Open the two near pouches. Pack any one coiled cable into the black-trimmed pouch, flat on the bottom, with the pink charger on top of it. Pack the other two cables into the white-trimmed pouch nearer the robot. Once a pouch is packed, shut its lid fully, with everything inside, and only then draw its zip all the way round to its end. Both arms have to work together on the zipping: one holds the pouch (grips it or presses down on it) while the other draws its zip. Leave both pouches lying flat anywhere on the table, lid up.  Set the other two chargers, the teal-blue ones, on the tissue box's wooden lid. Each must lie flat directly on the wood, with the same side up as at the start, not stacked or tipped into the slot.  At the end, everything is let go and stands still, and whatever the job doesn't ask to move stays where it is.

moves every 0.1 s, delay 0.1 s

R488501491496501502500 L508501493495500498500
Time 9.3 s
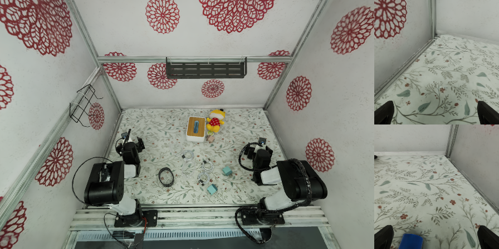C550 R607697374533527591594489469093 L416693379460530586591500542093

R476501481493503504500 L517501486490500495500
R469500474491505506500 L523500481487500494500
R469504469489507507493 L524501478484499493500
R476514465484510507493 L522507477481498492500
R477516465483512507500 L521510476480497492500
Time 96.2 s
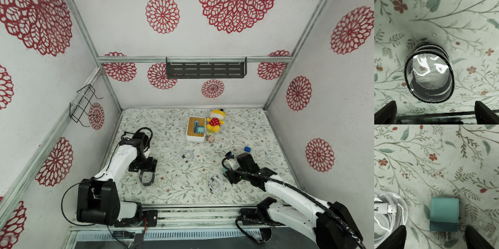C550 R559707337468583545584503554065 L448698334504600499600496496087

R504492513507503501500 L493503499500500504500
R504492514507504501500 L493503499500500504500
R504492514507504501500 L493503499500500504500
R504492513507503501500 L493503499500500504500
R504492514507504501500 L493503499500500504500
R504492513507504501500 L494502499500500504500
R504492513507503500500 L496501500
R505492514507504501500 L498501500
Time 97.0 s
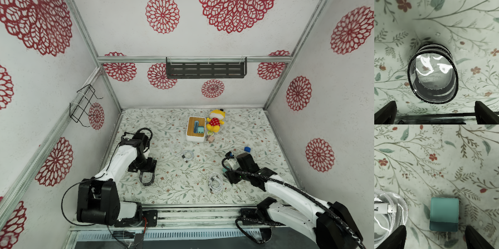C550 R559707337468583545584503554065 L446699334501600499600498496087

R505492514507504501500
R504492513507504501500
R504492513507503501500
R504492513507503501500
R504492513507504501500
R504492513507503500500
R504492513507504500500
R505492514507504501500
R505492514507504501500
R504492513507504501500
R504492513507503501500
R503501521510506501500
R502509528513508502500
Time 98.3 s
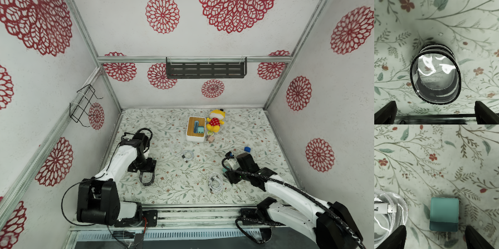C550 R559707337468583545584503554065 L446699334500600499600500496087

R503511530515509502500
R504505532516509502500
R503501527514507502500 L502510504502496499500
R504505519510506501500 L504521507504491499500
R505503514508505501500 L503527506503491499500
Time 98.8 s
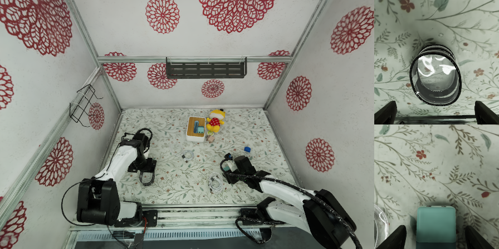C550 R560716341472582550586499550065 L446702334501600500600499498087

R504498513508505501500 L503526506503493499500
R504494513508504501467 L502523503501496499500
R504494512507504501467 L502521499499498500500
R504494512507504501482 L502514499
R505495511506504500494 L502508501
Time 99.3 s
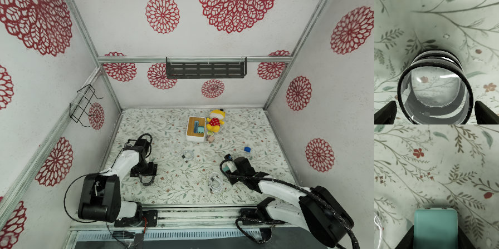C550 R560717341471581551587499550039 L446711332500600498600500504087

R505494511506504500494 L502503503500500500480
R505494511506504500494 L502502502500500500480
R505494511506504500504 L501501501500500500489
R505494511506504500500
R505494511506504500500
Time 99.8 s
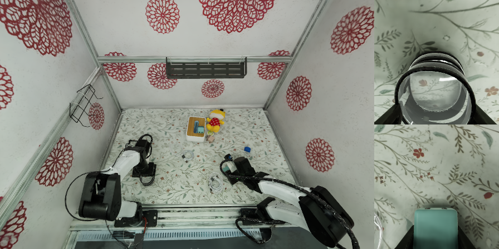C550 R560717341471581551587499550039 L446711333500600499600500504072

R505494511506504500500
R510500501500504497500 L501501500499500499506
R513506489494503495500
R511492494497504497500 L501500502500498499500
R509478502501506498500 L502499504501497499500
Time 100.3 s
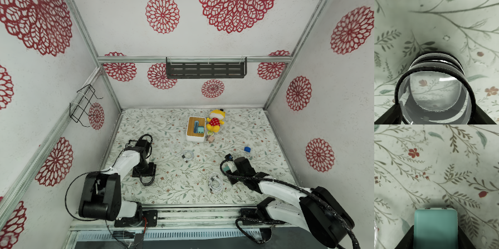C550 R562717341474581552588497548039 L446711333500600499600500504072

R506464511506508500500 L502498506501495499500
R502464516508508502500 L502497506501495499500
R494465520506508502500 L513497505501497499500
R487470522502509501500 L524497504
R479467526501509501500 L533497504501500499500
